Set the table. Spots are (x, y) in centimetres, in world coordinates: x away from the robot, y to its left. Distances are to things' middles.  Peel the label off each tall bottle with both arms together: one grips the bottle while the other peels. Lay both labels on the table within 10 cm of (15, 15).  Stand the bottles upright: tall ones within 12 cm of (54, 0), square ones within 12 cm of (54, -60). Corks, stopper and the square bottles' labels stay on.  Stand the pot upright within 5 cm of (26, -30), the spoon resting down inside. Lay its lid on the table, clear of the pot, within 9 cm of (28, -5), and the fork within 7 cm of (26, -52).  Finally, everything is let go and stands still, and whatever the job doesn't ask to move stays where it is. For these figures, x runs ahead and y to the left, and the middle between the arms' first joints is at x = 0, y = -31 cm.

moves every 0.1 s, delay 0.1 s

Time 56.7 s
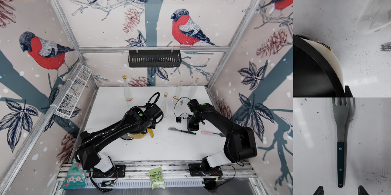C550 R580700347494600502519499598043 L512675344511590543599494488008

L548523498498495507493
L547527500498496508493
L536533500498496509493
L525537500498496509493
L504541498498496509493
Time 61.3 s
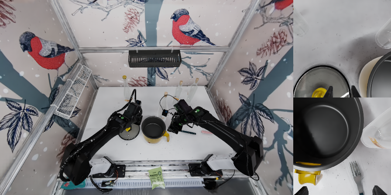C550 R537680343458587525547497588081 L483682363524575562593500464024

R420458534519525530500 L470497555533533484500
R422462547521523530500 L473496555535534482500
R425467557522521530500 L474497555535535481500
R430465567524518531500 L474497553536536480500
R432460571526515531500 L473494551538535479500
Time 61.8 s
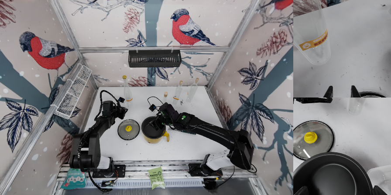C550 R511675354446567551565496576081 L461692385554550568581492442024

R434454573528511532500 L478484545537532481500
R436452573529509532500 L482478537536528483500
R441453573529507531500 L494473518528522489500
R445454573529505530500 L502476503520516494500
R456456567526504526500 L507481493512511497500
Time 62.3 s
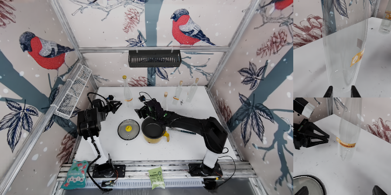C550 R487672379437535569573497568081 L451692400576517563564498423024

R464458558525503523500 L505487494508507498500
R477463534519502517500 L502493496505505499500
R486469516514500513500 L501496496503503499500
R493476505509500509500 L501498497
R495480503507500507500
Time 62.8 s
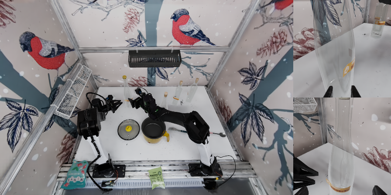C550 R479666394436513575576498565081 L453689399580512559559503419024

R495485502506500505500 L500502499
R495486502506500505500 L500504499
R496489503505500504500 L500504500
R497494502503500503500 L500505500
R498499501 L500504500
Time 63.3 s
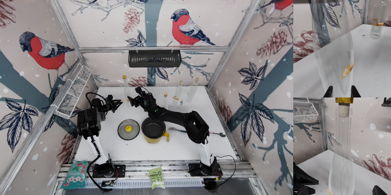C550 R478662395435506576576499565081 L453688398580511558558504419024

L499504500
R500502500 L499503500
L500503500
L500502500
L500502500
L499502500
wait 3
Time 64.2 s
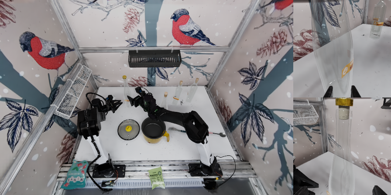C550 R478662395435506576576499565081 L453689398580511558558503419024

hold
hold
hold
R494508508
R489515516
R480521527
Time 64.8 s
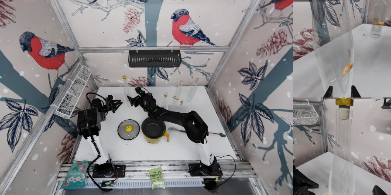C550 R476663396435505576576499565081 L453689398580511559559502419024

R476525532
R474520536
R474516536
R478510529
R482509522498498497500
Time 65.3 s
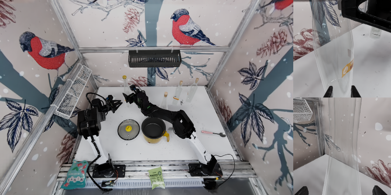C550 R465669410436502577577499564081 L453689398580511559559502419024

R490511511497498496500
R495511505497499496500
R499512501497499496500
R499509501498499497500
R499507501
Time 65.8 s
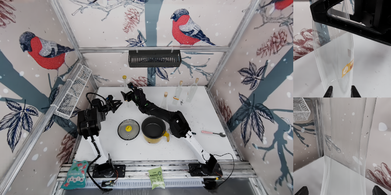C550 R462670413436505577577499564081 L453689398580511559559502419024

R499506501
R500505501
R500503501
R500502501500500500460
R500500500500500500460
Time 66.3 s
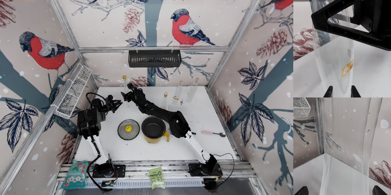C550 R462672413435507576576498565063 L453689398580511559559502419024

R500499500500500501460
R500500499500500501460
R500500499500500501460
R500500500500500501460
hold
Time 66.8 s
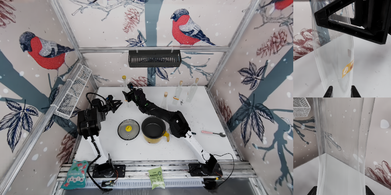C550 R462672413435507576576498565056 L453689398580512559559502419024

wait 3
R500498500 L507502504
R500497500 L514504507
R500497500 L517503511
R500498500 L520499514
R500497500 L515494514
R500497500 L510490514503499500500
R500497500 L504489512504499500500
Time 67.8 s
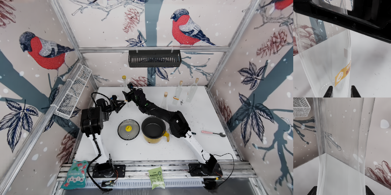C550 R462672413435507576576498565056 L459693401581513558558499419024

R500497500 L501490509504499500500
R500497500 L500491507504499501500
R500498500 L500491506503500501500
R500497500 L501491506503500501500
R500498500 L501491506503500501500
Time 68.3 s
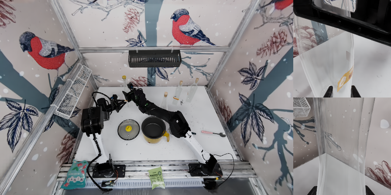C550 R462672414435507576576498565056 L459692402580513558559500419023

R499498500 L501491505503500500500
R500498500 L501493503
R500498500 L501495501502500500477
R500498500 L501496501502500500477
R500498500 L501497501501500500493
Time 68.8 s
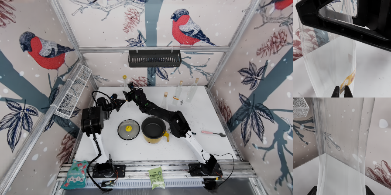C550 R463672415436507577577499564056 L460691403581512558558501419003

R498498498 L498497501
R498498498 L498497501
R498498498 L499497501
R498498498 L497497492
R498498498 L496497483
R498498498 L495497475
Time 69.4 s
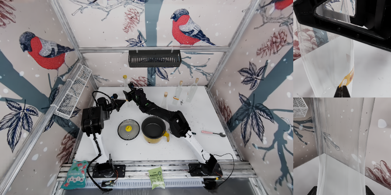C550 R463672414436507576576498564056 L460691402580512559559502419003

R499498499 L495497467
L495497474
L497497483
R500498500 L500498489
L502500490499503500498
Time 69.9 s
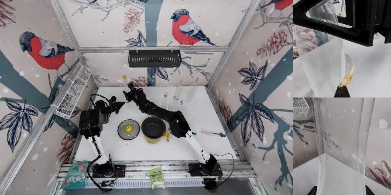C550 R463672414436507576576498565056 L458690397579511560561503420003

L502500490499503500498
L502500490499503500498
R500498500 L501501491
L500501494
L499502496
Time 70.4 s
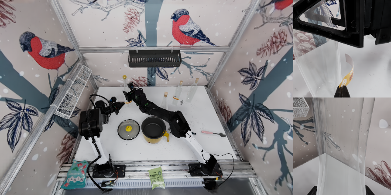C550 R463672414436507576576498565056 L459690395580511558559503419003

L500503498
L500502499
hold
hold
hold
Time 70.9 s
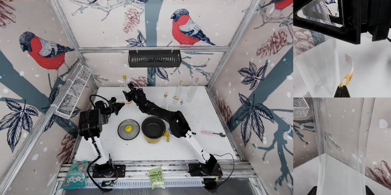C550 R463672414436507576576498565056 L459690394581512558558502419003

hold
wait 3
R500499500500500500527 L490499488498493503498
R500499500500500500527 L480499476495487505498
R500499500500500500524 L465499458491477509498
R501505500 L454499450488471512498
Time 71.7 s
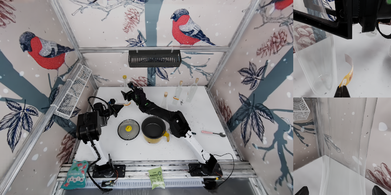C550 R463669414435505576576498565081 L456689388576515563564501423003

R507509493498500497500 L449505444483467513498
R513509486498500497500 L447511442479465512498
R527506470498500498500 L448519439475465510498
R537487458 L448525435471465507498
R544470446502500502462 L449528432467466503498
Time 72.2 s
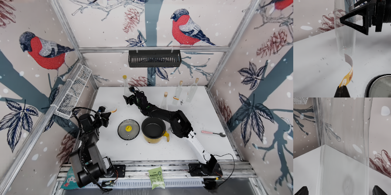C550 R469681406436516575575497566081 L434682363534535587592508461003

R545459440503500504462 L450530429465466499498
R544463437501500502480 L452530427466469496498
R544476436498501499500 L453525427469472495498
R545490437495501496500 L456525428472477494499
R546500437492501494500 L460526430475481494499
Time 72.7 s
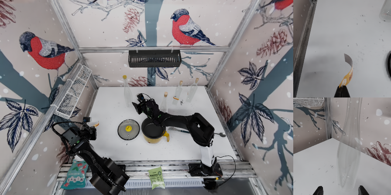C550 R485670379433517572573497569044 L409687336494563577600502506003

R551507440489501491500 L471529444480487494499
R555513442486500488500 L480532457484492494499
R562520448483498484500 L492534476490498496499
R568527452481496481500 L498534488494501498499
R574536458478493477500 L501531495496502499499
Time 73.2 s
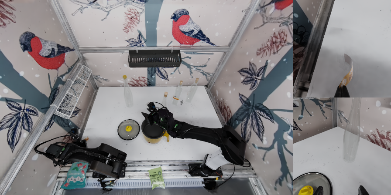C550 R503666358432528568570497571044 L400697321488576564598498521003

R579544461476490473500 L499524498
R583551467475487470500 L496512499
R583556467473483467500 L496507500
R583557468473480466500 L498506499
R581550468474477467500 L499506499
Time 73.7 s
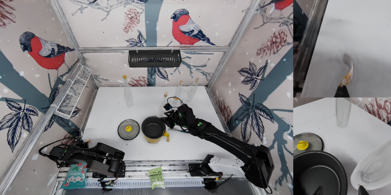C550 R537673352441562552563495578044 L400703320488576563598499520002

R579540467477476471500 L501506499
R577537466478476473500 L501506499
R577538465478476475500 L501505499
R576535465479476477500 L501504499
R575531467482477479500 L501502500
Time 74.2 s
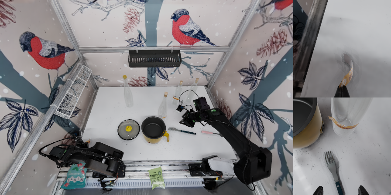C550 R570683352460587529547493588044 L400705320489577562598498520002

R574527468483478481500
R574525470485479482500
R575524473486480482500
R575524475487481483500
R575523476487481484500
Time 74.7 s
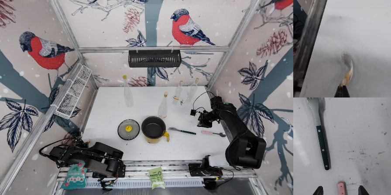C550 R598691351477596516533492594044 L400705320489578562598498520002

R565521477488483486500
R556518478488485488500
R532511480490488493500
R514506483492491497500
R501503483492494500500
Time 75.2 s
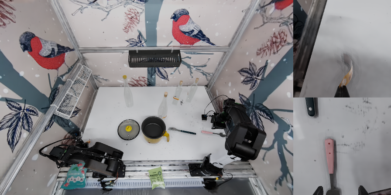C550 R623697350493599509518493598044 L400705320489578562598498520002

R497503482492497502500
R496503482492498502500
R496503482492499503500
R495503482492499503500
R495503485493500503500
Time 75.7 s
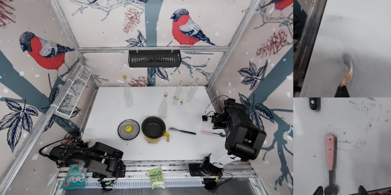C550 R623697349493600507514494599044 L400705320489578562598498520002

R496503488495500502500
R497502492497501501500
R498502495
R499502497
R499502498
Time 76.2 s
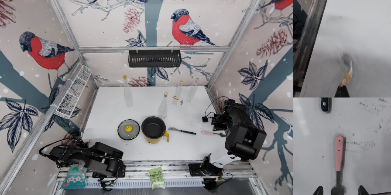C550 R622697346492600503514499599044 L400705320489578562598498520002

hold
hold
hold
hold
hold
L500500500500500500529
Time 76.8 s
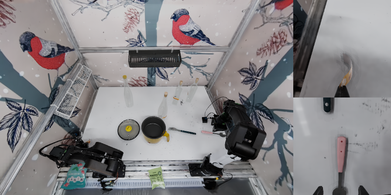C550 R622698346492600502514500599044 L400705320489578562598498520002

L500500500500500500529
L500500500500500500519
hold
hold
hold
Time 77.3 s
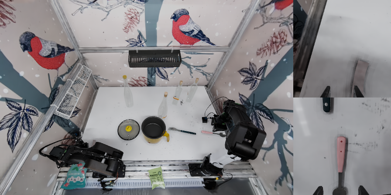C550 R622698346492600502515500599044 L400705320489578562598498520030

L501488492
L503476484
L507466482501501500500
L513460486502504501500
L534460502503510499532
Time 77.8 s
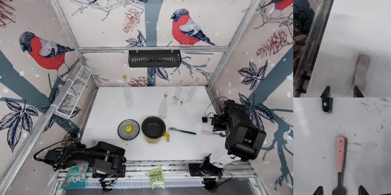C550 R622698346492600502515499599044 L399697314485578561597501523030

L551459515504514497532
L565459528505517496517
L572460534506518495500
L574464535507518493500
L571466532508517492500
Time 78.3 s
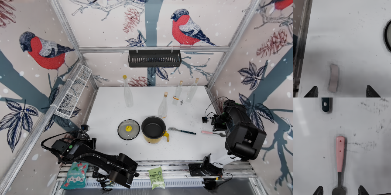C550 R622698346492600502515499599044 L419684323497575566600505500061

L567467529509516492500
L563467528510515492500
L559464529513514493500
L556461532515512493500
L554458536516509493500
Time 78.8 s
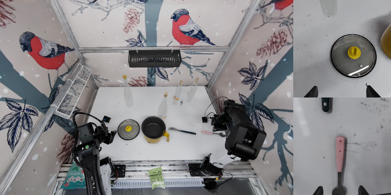C550 R622698346492600502515499599044 L455673333533565568591498458061

L555456539517506492500
L555455542517503492500
L556452545517501491500
L558447547518499490500
L560444547519499488500
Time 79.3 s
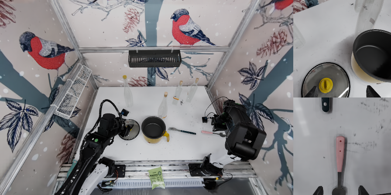C550 R622698346492600502515499599044 L482665343551556565579498439061

L563442545519500487500
L564441543519501486500
L566441542519501486500
L567438540519502485500
L560443535517502486500
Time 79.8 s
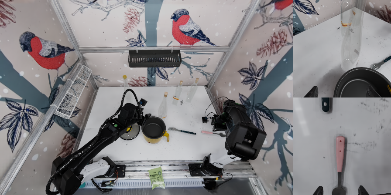C550 R622698346492600502515499599044 L510655357562544565573499432061

L553447531515501487500
L531457521512500489500
L516466513509498491500
L504474508507497493500
L502477506506497494500
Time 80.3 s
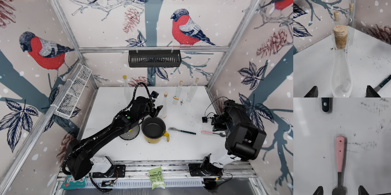C550 R622698346492600502515499599044 L522648363567534566571499429061

L502478505505498495500
L502479505505498495500
L502482504504498496500
L501488503503499497500
L501496502
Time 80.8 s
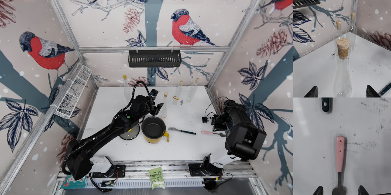C550 R622698346492600502515499599044 L523642365567528569572499431061

hold
hold
L500502500
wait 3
R500512499 L508505508
R501524499 L516508515
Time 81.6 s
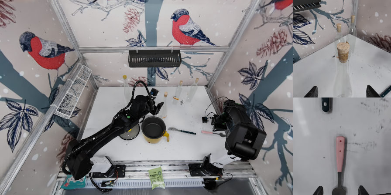C550 R622699346492600502515499599044 L523642365567528569572499431061

R501539500500501500500 L526511524
R502546504 L531513529
R503546507 L530508528
R504543509 L528504525
R504531511503502499500 L517498514
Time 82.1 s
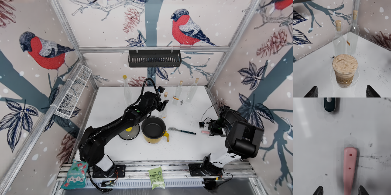C550 R621714343491600500515502599044 L534649377566531568572499431061

R504523511503502499500 L509494506502500498500
R503514509502501499460 L502494500
R502509506501501500460 L501495499
R501507503500501500478 L501496499
R501507502499501501487 L501497499
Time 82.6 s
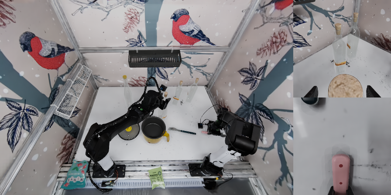C550 R621718345492600503516498599014 L536648379566530569572499431061

R500507502499501501487 L501497498
R500507501499501501487 L501498499
R500492502 L500498499501500500460
R500477501 L499499500501500500460
R500464502 L499499500500500500460
